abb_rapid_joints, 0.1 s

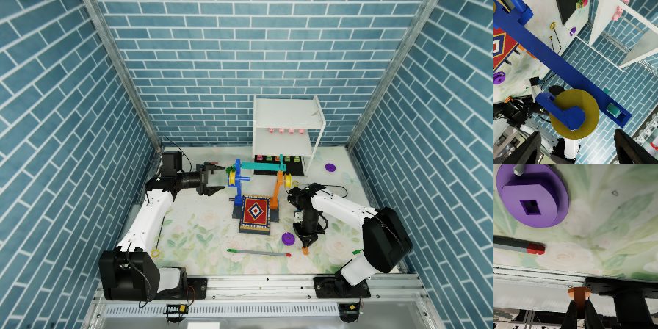R joints 32 92 60 -81 -13 20, 133 -179 80, -43 0 -90, 14 -99 -7, 9. L joints -2 77 66 -32 62 -86, 315 144 279, 30 -90 -32, 64 -5 76, 70. Camera -122 58 892, 63 -1 -78, -1 -100 0
T_ROB_R: MoveAbsJ [31.6,91.8,60.3,-80.5,-12.7,20.0], vmax, fine, tool0;
T_ROB_R: g_MoveTo 9.1;
T_ROB_L: MoveAbsJ [-2.0,76.6,65.6,-32.4,62.4,-86.4], vmax, fine, tool0;
T_ROB_L: g_MoveTo 70.4;

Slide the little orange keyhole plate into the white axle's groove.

T_ROB_R: MoveAbsJ [29.4,86.4,62.6,-80.8,-12.7,9.9], vmax, fine, tool0;
T_ROB_R: g_MoveTo 0.0;
